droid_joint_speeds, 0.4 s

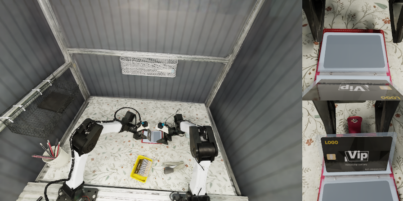R joints 6 118 70 -32 -54 -76, 366 -125 41, 1 82 -57, 100 -2 -2, 95. L joints -28 125 77 -5 48 44, 373 -35 36, -1 -84 -54, -100 -1 2, 60. Camera -78 -69 843, 70 1 -71, 5 -100 3

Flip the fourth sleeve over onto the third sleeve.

[-0.03, -0.03, 0.08, -0.18, 0.09, -0.09, 0.00, -0.01, 0.00, 0.03, -0.04, -0.02, 0.00, 0.37]
